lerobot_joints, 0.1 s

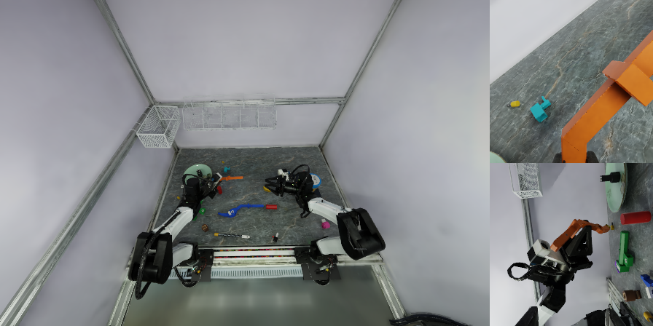R joints 15 81 32 39 -56 88, 303 -79 198, 32 94 -9, -14 -5 -99, 43. L joints -6 70 29 18 26 32, 347 188 152, 76 -54 -37, -65 -69 -32, 13. Camera -108 38 889, 62 0 -78, -2 -100 -1
{"right_j1.pos": 14.6, "right_j2.pos": 81.0, "right_j3.pos": 31.9, "right_j4.pos": 38.7, "right_j5.pos": -56.5, "right_j6.pos": 88.0, "right_grip.pos": 46, "left_j1.pos": -6.3, "left_j2.pos": 69.8, "left_j3.pos": 28.6, "left_j4.pos": 17.7, "left_j5.pos": 26.0, "left_j6.pos": 31.7, "left_grip.pos": 13}

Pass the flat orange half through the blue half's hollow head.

{"right_j1.pos": 18.7, "right_j2.pos": 83.8, "right_j3.pos": 32.3, "right_j4.pos": 50.1, "right_j5.pos": -51.6, "right_j6.pos": 100.1, "right_grip.pos": 47, "left_j1.pos": -9.3, "left_j2.pos": 73.4, "left_j3.pos": 27.2, "left_j4.pos": 39.6, "left_j5.pos": 30.2, "left_j6.pos": 35.6, "left_grip.pos": 0}
